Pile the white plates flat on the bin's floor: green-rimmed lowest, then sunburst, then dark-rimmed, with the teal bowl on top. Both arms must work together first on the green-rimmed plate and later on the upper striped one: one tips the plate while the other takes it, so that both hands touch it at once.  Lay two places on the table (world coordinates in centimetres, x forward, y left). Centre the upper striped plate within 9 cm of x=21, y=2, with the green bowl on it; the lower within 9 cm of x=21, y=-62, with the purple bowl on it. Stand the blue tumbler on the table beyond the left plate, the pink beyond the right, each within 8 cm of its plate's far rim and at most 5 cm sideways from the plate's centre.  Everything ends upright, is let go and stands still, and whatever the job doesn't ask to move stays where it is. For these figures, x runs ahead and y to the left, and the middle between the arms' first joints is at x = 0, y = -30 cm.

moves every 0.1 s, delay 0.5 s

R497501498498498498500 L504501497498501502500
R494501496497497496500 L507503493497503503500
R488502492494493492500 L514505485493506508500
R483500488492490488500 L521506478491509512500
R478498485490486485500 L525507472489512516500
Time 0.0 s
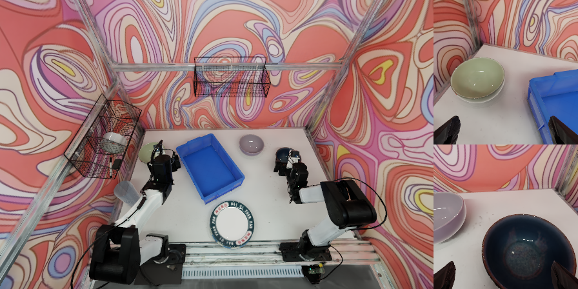C550 R586693388508531595600500492090 L428672375472539588595498532091

R475501482488484483500 L524510468487513518500
R475505481486482483500 L522513467486513520500
R474506480486481482500 L521514467486514521500
R474504481487480482500 L520515467487515521500
R473501482488479483500 L518515467487516521500
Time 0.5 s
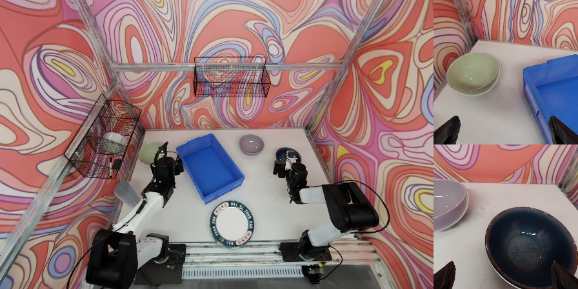C550 R583695385504538592600491499090 L435674370477544587597507522091

R473500481488478484500 L517514467489516521500
R474499480488478484500 L516513468489517521500
R474499479488477484460 L515514469490518521460
R474500478488477484460 L514513470491518521460
R475500477488477485460 L514513470492519520463
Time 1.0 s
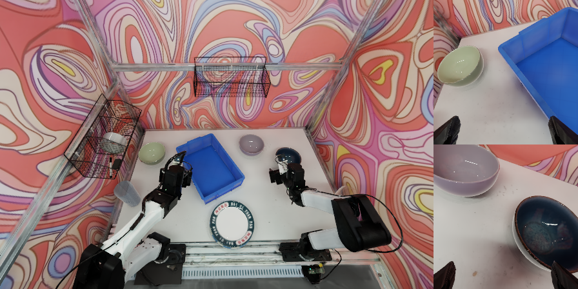C550 R574698378495554584593472524090 L447677359487552584596528498091

R475500476488476486460 L514512470493519520483
R476499475489476486460 L512511471494519519491
R477498475489476487477 L512511472495520519500
R477498474489475487500 L511511472496520519500
R478498473489475488500 L511511473496520519500
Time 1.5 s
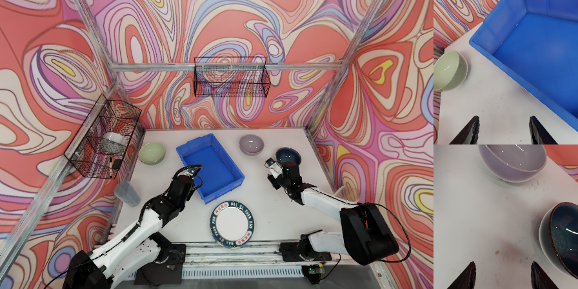C550 R564699370486568572576461552042 L457681347497559581583546469043

R478498472489475488500 L510510473497521518500
R478500471488475488500 L509510474498521518500
R479501470488474488500 L509508474499521517500
R480503470487474488500 L509508473499522517500
R481504468487474489500 L509508474500522516500
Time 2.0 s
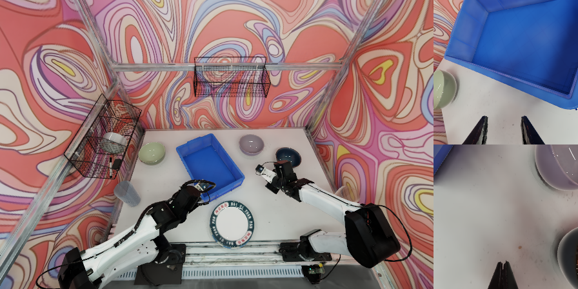C550 R555700363480579557551459575000 L466684336509564576561557444035

R482504468487474489500 L508507474501522516500
R482503467487474489500 L508507475501522515500
R483502467487474489500 L507508475502522515500
R483502467486474490500 L507507475502522514500
R484502466486474490500 L508506474503523513500
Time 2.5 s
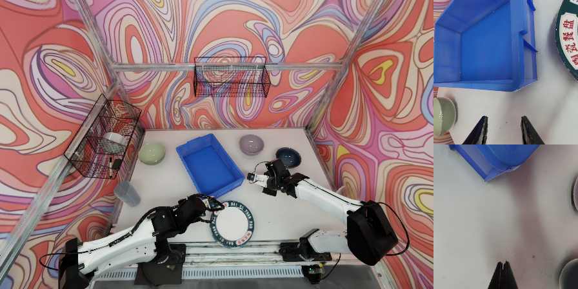C550 R547700354477588541520463591000 L473687325521569569530563428035

R485502465486473490500 L507506474503523513500
R486501464486473490500 L507506474503523512500
R487500464486473490500 L507506473504524512500
R488500464486473490500 L507505472504524511500
R490500464486474491500 L507505472504524510500
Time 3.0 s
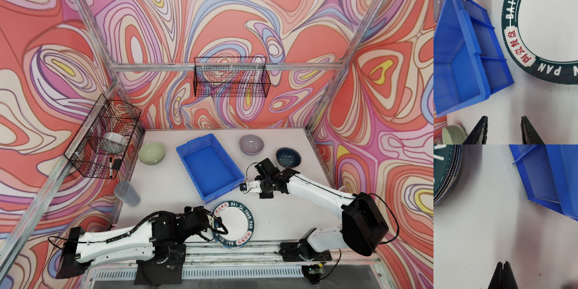C550 R538700345479595524487473595000 L479689314532572561497566425035

R493501466486477492500 L505504475504522508500
R497500470488482493500 L503504481503517507500
R500499476490487494500 L502504484503514506500
R502499479491490495500 L501504486503512506500
R503499482492493496500 L501503487503511505500
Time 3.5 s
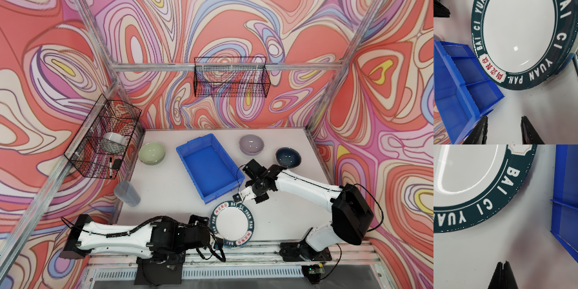C550 R530701336484598508455486588000 L484691302543574552466566434035

R503499483492494496500 L500503490502509504500
R502499484492494496500 L499503491502508504500
R502499485493495497500 L499503494502506504500
R503499486493496497500 L499503493502506504500
R505499487494497497500 L499503493502506504500
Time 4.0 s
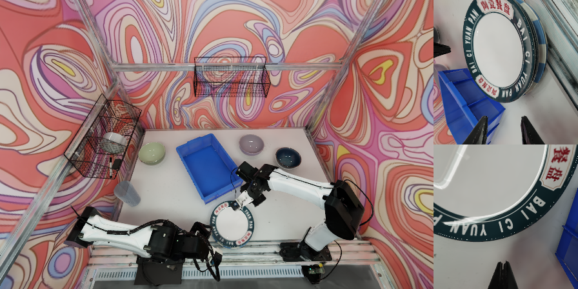C550 R528701332488599501441492581000 L486691295549574545451567444035

R505498487494498497500 L499503493502506503500
R505499487494498498500 L499502495501505503500
R504499489494498498500 L498502498501503502500
R503499492496499498500 L498502499
R502499495 L498502499
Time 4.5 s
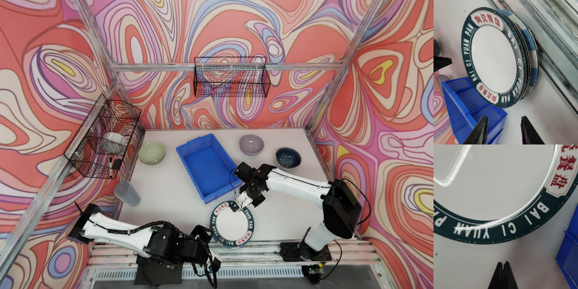C550 R527701331489599499439494579000 L487691292551575542445566449035

R501500497 L498502499
L498502499
L498502500
L498501500
hold
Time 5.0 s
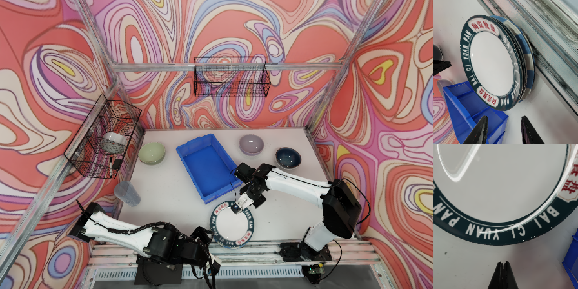C550 R528700328491599494437499578000 L487691291552575541443566452035

hold
hold
hold
hold
R500503500
